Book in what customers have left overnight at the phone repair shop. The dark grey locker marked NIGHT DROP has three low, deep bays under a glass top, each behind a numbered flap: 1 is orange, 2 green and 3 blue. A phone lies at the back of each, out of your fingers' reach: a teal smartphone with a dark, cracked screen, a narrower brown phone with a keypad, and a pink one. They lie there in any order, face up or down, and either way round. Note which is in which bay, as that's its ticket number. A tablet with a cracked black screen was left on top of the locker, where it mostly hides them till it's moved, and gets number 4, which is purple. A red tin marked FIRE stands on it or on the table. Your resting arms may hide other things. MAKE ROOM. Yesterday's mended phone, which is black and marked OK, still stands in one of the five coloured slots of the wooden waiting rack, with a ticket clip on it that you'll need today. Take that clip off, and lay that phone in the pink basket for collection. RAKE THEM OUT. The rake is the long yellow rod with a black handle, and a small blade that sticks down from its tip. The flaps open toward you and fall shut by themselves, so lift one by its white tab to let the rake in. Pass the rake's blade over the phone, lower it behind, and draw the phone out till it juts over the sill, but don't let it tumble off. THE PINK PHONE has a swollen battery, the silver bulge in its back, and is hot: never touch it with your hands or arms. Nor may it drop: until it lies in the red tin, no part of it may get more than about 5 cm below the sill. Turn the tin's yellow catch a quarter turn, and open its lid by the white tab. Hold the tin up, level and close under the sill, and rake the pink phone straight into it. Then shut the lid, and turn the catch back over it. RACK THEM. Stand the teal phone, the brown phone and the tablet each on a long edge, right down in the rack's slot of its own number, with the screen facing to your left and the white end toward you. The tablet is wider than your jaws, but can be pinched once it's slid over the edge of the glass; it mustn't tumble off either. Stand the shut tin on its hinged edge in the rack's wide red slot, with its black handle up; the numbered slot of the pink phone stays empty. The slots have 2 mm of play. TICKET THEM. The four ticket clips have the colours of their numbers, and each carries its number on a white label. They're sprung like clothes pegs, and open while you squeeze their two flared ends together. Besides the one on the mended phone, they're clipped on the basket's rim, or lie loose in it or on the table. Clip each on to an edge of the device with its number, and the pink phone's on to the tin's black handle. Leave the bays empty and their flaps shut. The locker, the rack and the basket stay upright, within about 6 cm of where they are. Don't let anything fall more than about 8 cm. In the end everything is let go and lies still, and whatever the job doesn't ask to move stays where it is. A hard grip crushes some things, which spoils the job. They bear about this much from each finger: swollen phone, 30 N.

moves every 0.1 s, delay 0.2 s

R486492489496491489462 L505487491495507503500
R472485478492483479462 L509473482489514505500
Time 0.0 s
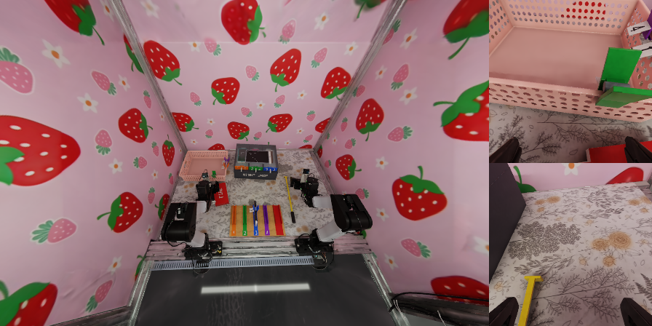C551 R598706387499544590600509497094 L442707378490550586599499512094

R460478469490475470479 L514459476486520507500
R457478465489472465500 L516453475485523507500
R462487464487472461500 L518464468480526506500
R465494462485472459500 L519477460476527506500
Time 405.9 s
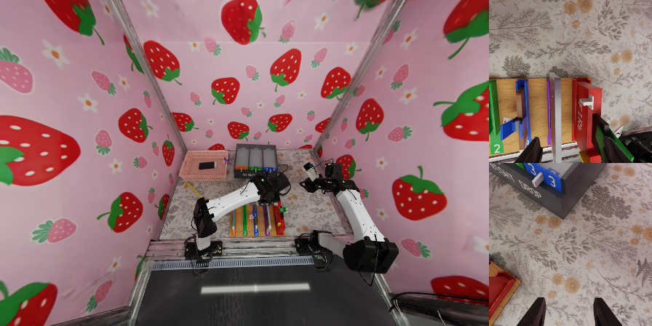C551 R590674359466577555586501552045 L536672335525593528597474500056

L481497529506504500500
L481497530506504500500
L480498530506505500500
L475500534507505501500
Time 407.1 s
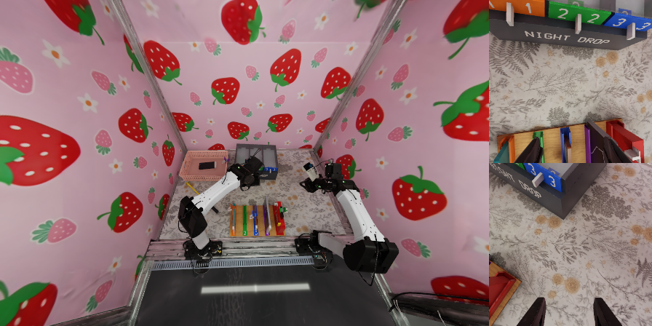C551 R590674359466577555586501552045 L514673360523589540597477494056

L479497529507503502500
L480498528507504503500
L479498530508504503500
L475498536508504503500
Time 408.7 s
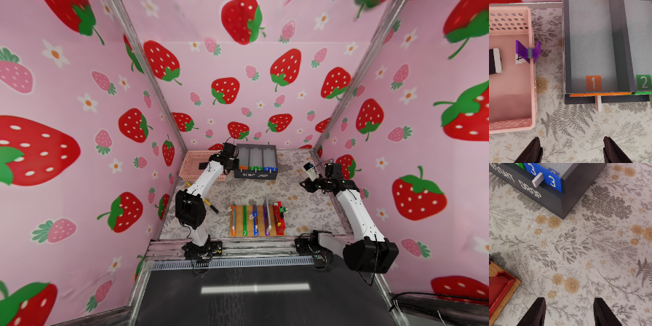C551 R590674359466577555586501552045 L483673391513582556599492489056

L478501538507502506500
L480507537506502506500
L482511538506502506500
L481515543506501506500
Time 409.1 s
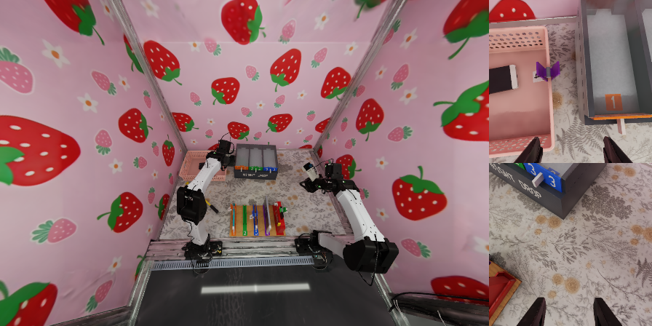C551 R590674359466577555586501552045 L476674400509580559599497489056

L484514537506501505500
L488515531505501504500
L495513527505501503500
L496515525505501503500
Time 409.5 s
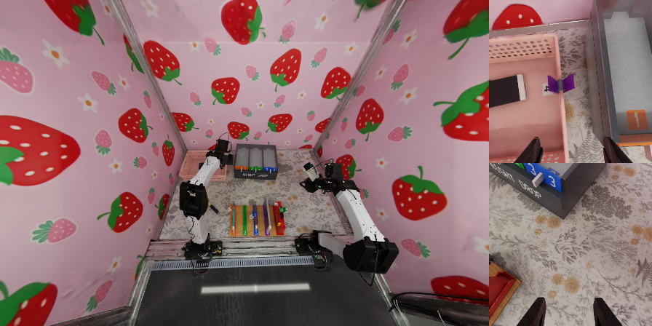C551 R590674359466577555586501552045 L472679407507580560599501488056

L496518523503500502500
L495517520503500502500
L494517518502500502500
L493517517
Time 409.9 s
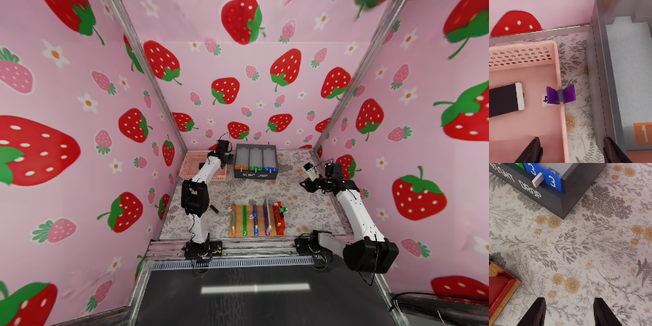C551 R590674359466577555586501552045 L473682411507578562599502487056

L493518515
L493519514
L494519514
L494517512
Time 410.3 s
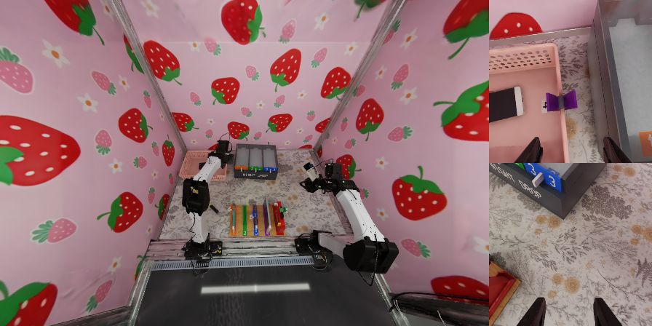C551 R590674359466577555586501552045 L473684413507577563599502487056

L494516510
L494514509
L494513509
L494514508
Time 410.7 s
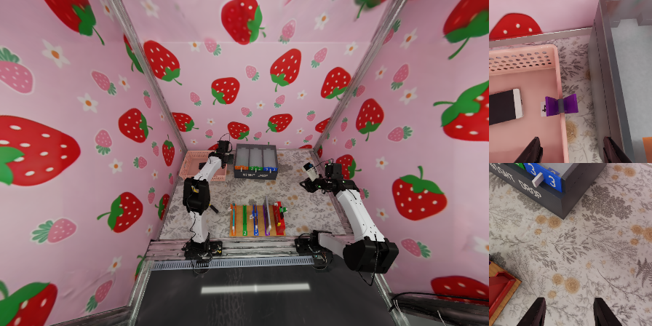C551 R590674359466577555586501552045 L473684414507577563599502487056

L494514508
L494512507
L496507504
L499501502
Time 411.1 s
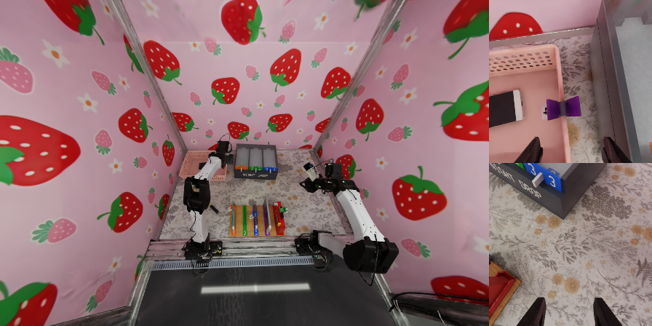C551 R590674359466577555586501552045 L472688416506578563599503487056

L500498501
hold
hold
hold
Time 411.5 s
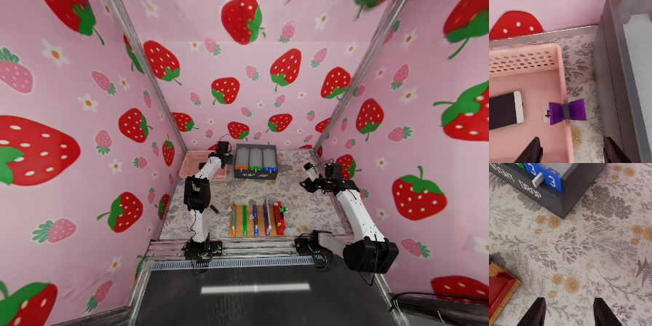C551 R590674359466577555586501552045 L471688416506577563599504487056

L499510509499499501500
L498520519498498501500
L499526524
L499523525498499500500
L499509517
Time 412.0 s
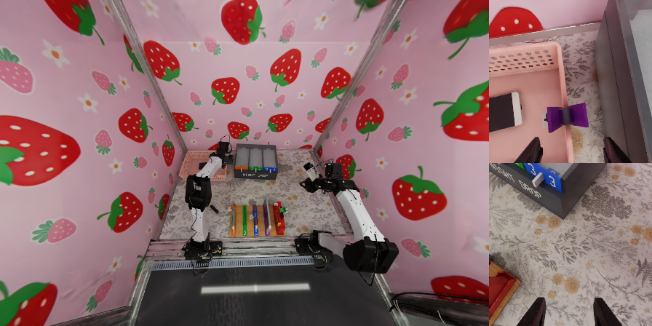C551 R590674359466577555586501552045 L471695420504579561599504487056

L500496514
L500490508
L501490507
L501493505
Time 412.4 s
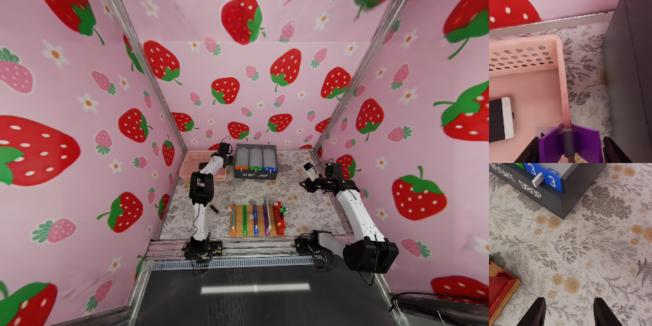C551 R590674359466577555586501552045 L470699423503580559599505488056

L501493505
L501493505502500499460
L501493505502500499460
L501495504501500499477
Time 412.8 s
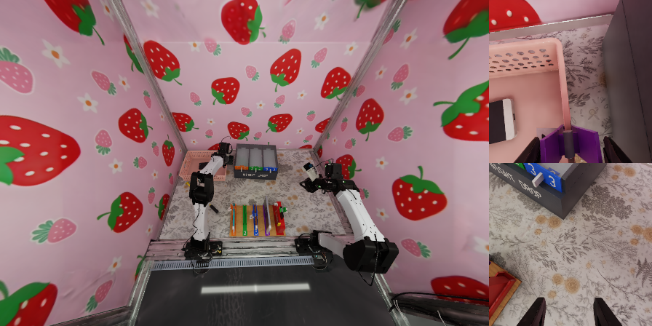C551 R590674359466577555586501552045 L471699423504580560599505488039

L501496503501500499494
L500499501500500500494
L500501499499500500494
L501494499501500500504
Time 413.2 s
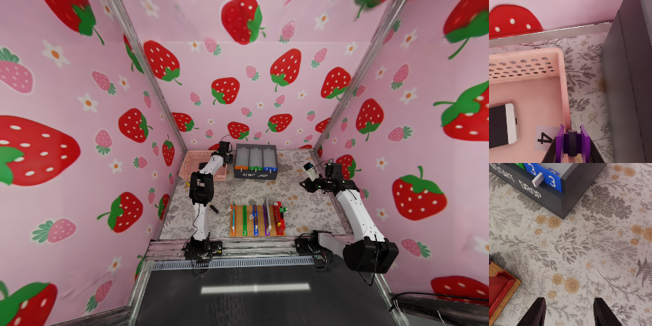C551 R590674359466577555586501552045 L471697425504579561599504488022

L501487499502500499500
L501470499506500499500
L502453500509500498500
L501454500509500498500
L502456499509500498500
L502462499507500498500
L501470498506500499500
L502474498505500499500
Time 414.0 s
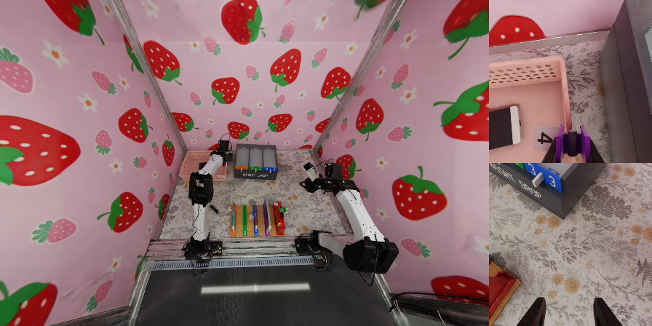C551 R590674359466577555586501552045 L471692425504577564599504488022

L501476498504500499500
L501478498504500499500
L501484498503500499500
L502492499
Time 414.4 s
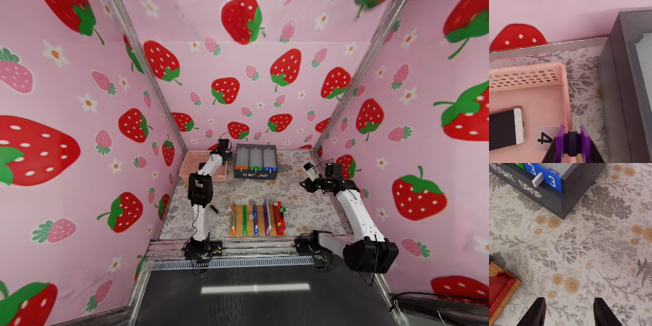C551 R590674359466577555586501552045 L471688425505575566599504489022

hold
L500505500
L500505500
L500505500
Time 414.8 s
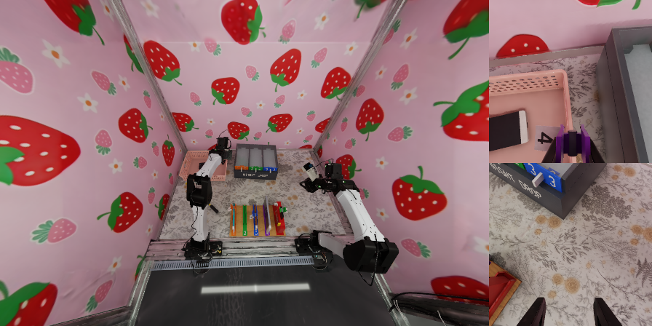C551 R590674359466577555586501552045 L471684425505573568599504489022

L500505500
L500505500
L500505500
L500505500
L500505500
L500505500
L510487487497499498500
L519469475495499497500
L526462465495499496500
L530456461497499495500
L527459458497498495500
L515470469497497497500
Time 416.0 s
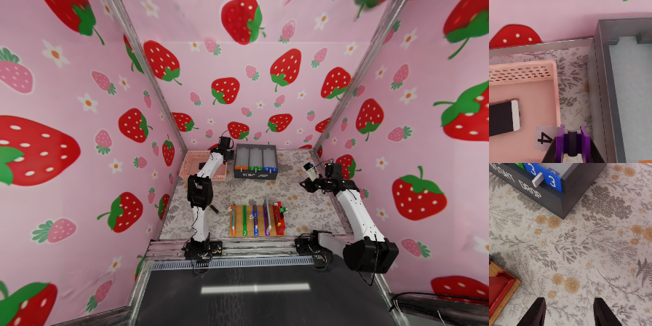C551 R590674359466577555586501552045 L478679418508577563599500488022

L514483470496496497500
L517490467495495498500
L522491460495496497500
L518491465496497498500
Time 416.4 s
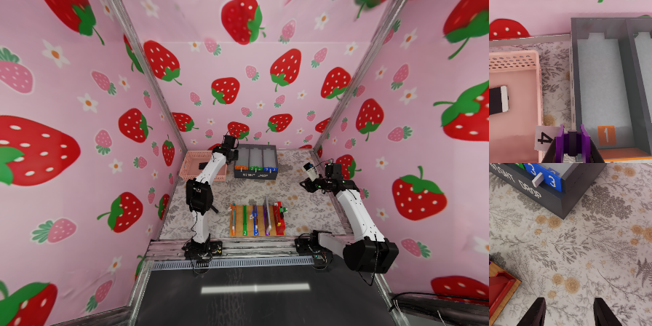C551 R590674359466577555586501552045 L484674409510579560599495490022

L516493465496496498500
L515496466496495499500
L518499460495495499500
L515498466496496500500
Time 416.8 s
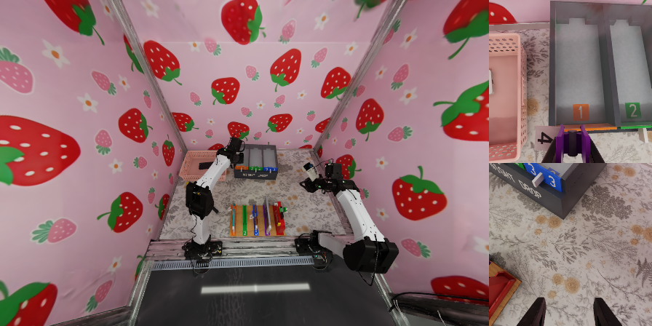C551 R590674359466577555586501552045 L493672400512581558599492492022

L515496466497496499500
L514496466497495500500
L517498461496495500500
L514497467497496500500
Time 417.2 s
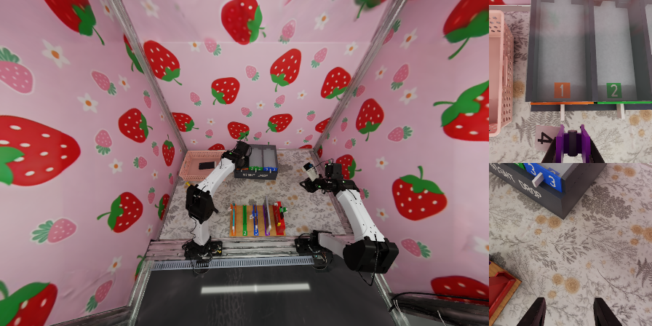C551 R590674359466577555586501552045 L500672390512583554599489494022

L513498466497495500500
L511498465497494501500
L514498461497494501500
L511498467498496502500
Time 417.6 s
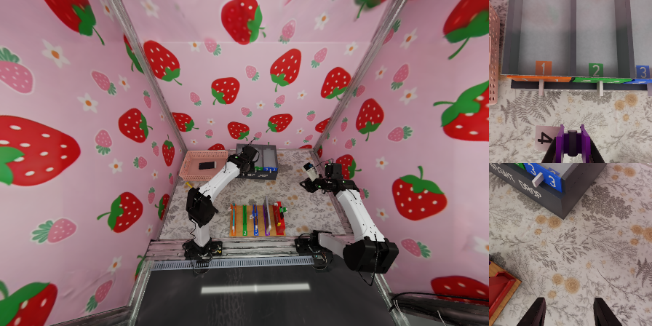C551 R590674359466577555586501552045 L508672381513584552599488496022

L511499467498495502500
L510499467498494502500
L513499463498494502500
L509497469499495502500
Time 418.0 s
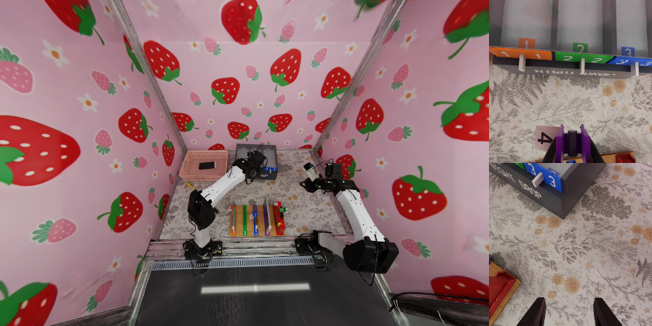C551 R590674359466577555586501552045 L516672371513586550599487497022

L509496470500495502500
L510494470500494502500
L514493466501494502500
L511493472501495501500
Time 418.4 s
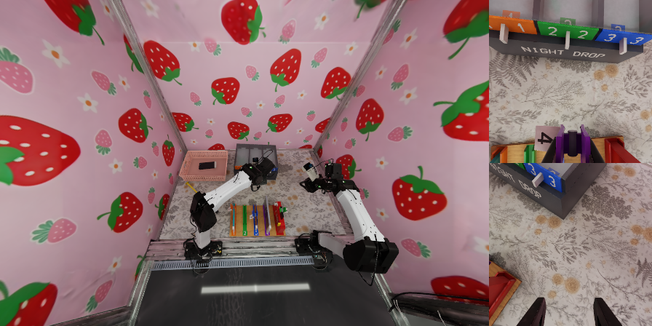C551 R590674359466577555586501552045 L523673361511587548599487499022

L511497474501495502500
L509500477500494503500
L510500478501495504500
L511503478501496504500
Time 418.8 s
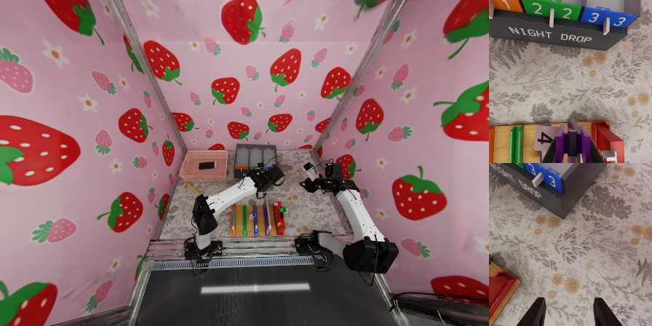C551 R590674359466577555586501552045 L530670351513587548599485501022

L506506482500496505500
L501510489500496506500
L498511494500496507500
L497512496500497508500
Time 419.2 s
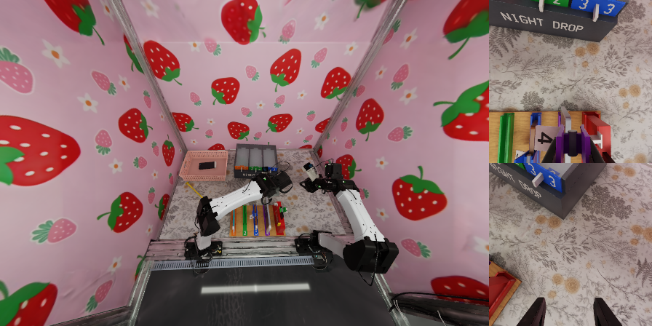C551 R590674359466577555586501552045 L535670344513587548599484502022

L498512496500498508500
L498511496500499507500
L497511496501499507500
L497511496501500507500
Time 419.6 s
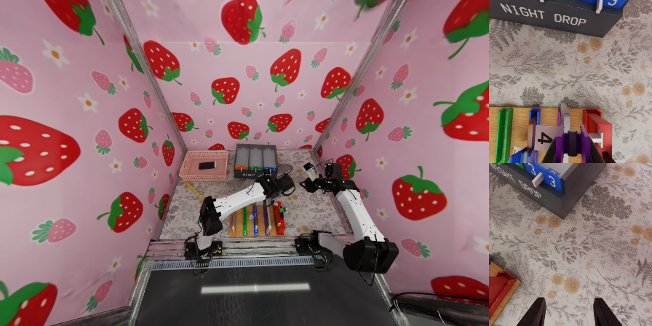C551 R590674359466577555586501552045 L536673343510588547599487504022

L497510497501500507500
L496510498500499507500
L494509500501499507500
L494507500501499506500
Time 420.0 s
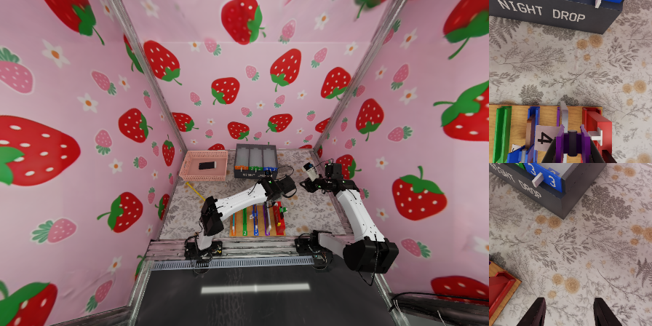C551 R590674359466577555586501552045 L537674341509588547599488504022

L494504500501500505500
L494504500501500505500
L495504500501500505500
L496504500501500504500
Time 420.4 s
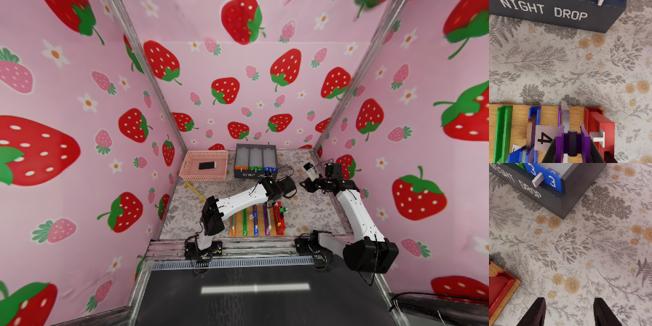C551 R590674359466577555586501552045 L537675342507588547599490504022

L498504500
hold
hold
hold
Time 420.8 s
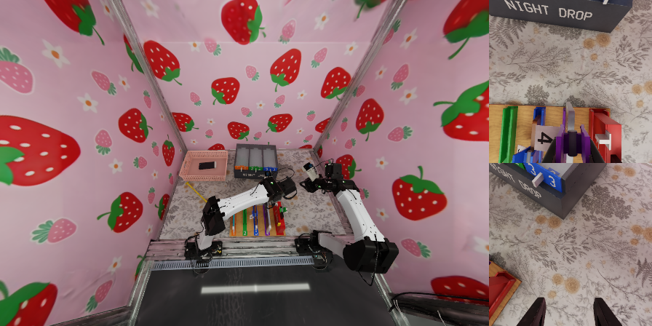C551 R590674359466577555586501552045 L536676342504588548600493504022

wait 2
L499500500
L500508499498500502500
L500515497498501504500
L501519497497501505500
L501521496497501506500
L502519496497501505500
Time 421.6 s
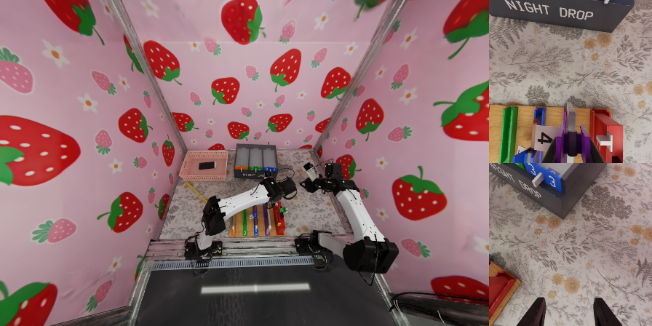C551 R590674359466577555586501552045 L536678341502588547600495504022

L501517496497501505500
L500514496498501504500
L500512497498500503500
L500509498
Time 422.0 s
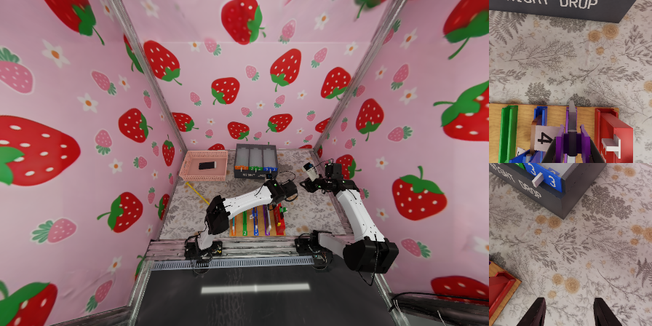C551 R590674359466577555586501552045 L537682341499589545600500503022

L500507498
L500505499499500501525
L499504499499500501525
L499504499499500501515
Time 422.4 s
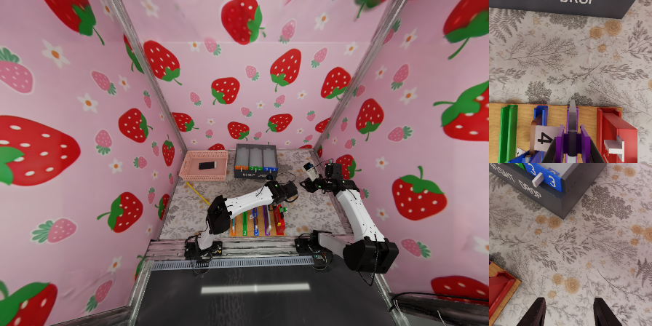C551 R590674359466577555586501552045 L537684340498589545600501503031

L500504499
L500504499
L500504499
L501485490501502496500
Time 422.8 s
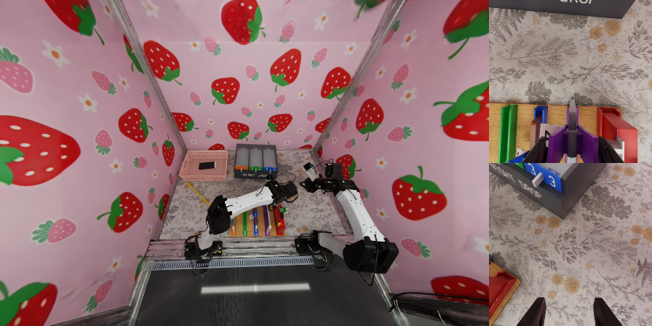C551 R590674359466577555586501552045 L537684340498589545600501503046

L502465481503505491500
L502465483503505491500
L500466489503503491500
L497475497502500493500
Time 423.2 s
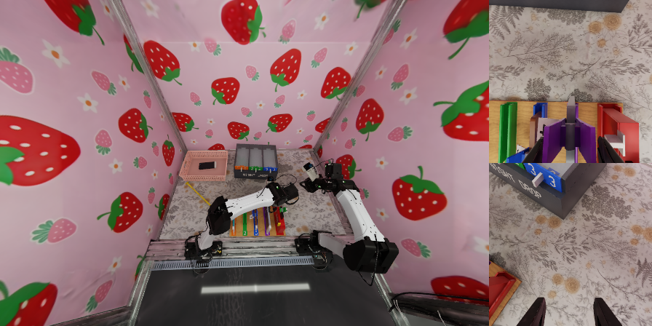C551 R590674359466577555586501552045 L538682336500589545600500499046

L497485500501500496500
L497487501501499496500
L497487501501499496500
L497488500501500496500
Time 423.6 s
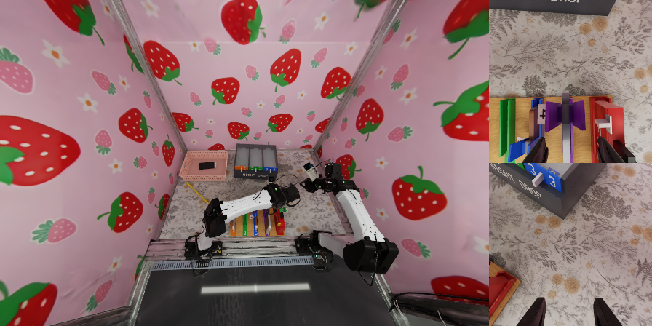C551 R590674359466577555586501552045 L538679335504589546600497498046

L497489500501500497500
L498494500
hold
L501502501
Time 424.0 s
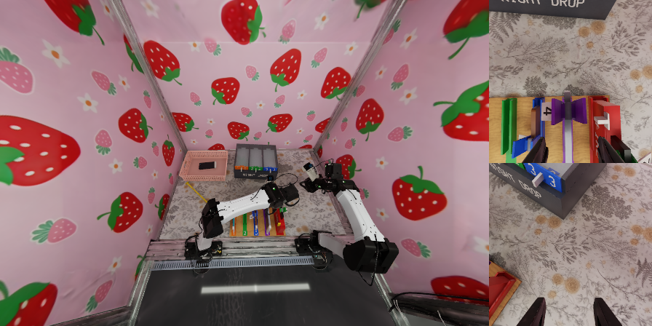C551 R590674359466577555586501552045 L537675335507588547600494498046

L501502501
L501502501
L501502501
L501502501
L501502501
L501502501
L501502500
L501502500
L501502515497502501500
L501502530495505501500
L501501541493507501500
L494501541493511500500
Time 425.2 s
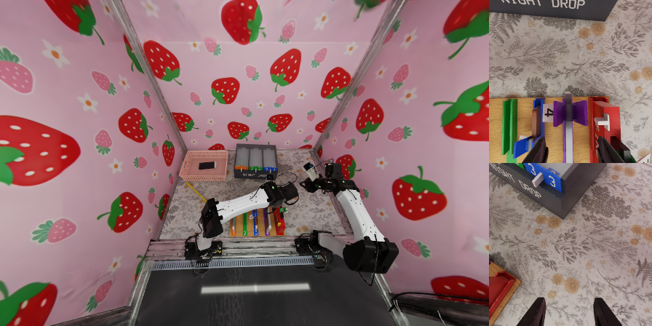C551 R590674359466577555586501552045 L537675339506589546600494498046

L489500534492514499500
L487500528493516499500
L480498518495515497500
L474496508497515496500
